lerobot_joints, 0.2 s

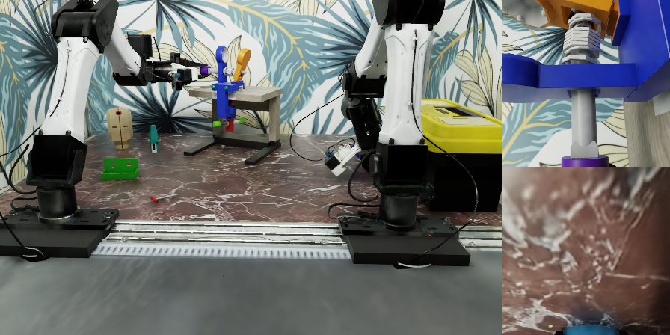R joints 3 99 51 -45 20 -78, 261 -348 14, -5 -34 -94, 99 -16 1, 32. L joints -4 123 83 39 61 90, 531 114 240, 40 -92 -1, -2 0 -100, 26. Camera -658 -73 354, 95 4 -32, 4 -100 0
{"right_j1.pos": 3.0, "right_j2.pos": 99.1, "right_j3.pos": 51.1, "right_j4.pos": -45.0, "right_j5.pos": 20.1, "right_j6.pos": -77.6, "right_grip.pos": 33, "left_j1.pos": -4.3, "left_j2.pos": 122.5, "left_j3.pos": 83.4, "left_j4.pos": 39.0, "left_j5.pos": 61.3, "left_j6.pos": 90.1, "left_grip.pos": 27}

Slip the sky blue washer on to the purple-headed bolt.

{"right_j1.pos": 3.0, "right_j2.pos": 99.1, "right_j3.pos": 51.1, "right_j4.pos": -45.0, "right_j5.pos": 20.1, "right_j6.pos": -77.6, "right_grip.pos": 0, "left_j1.pos": -4.6, "left_j2.pos": 122.7, "left_j3.pos": 83.5, "left_j4.pos": 39.1, "left_j5.pos": 61.4, "left_j6.pos": 90.1, "left_grip.pos": 0}
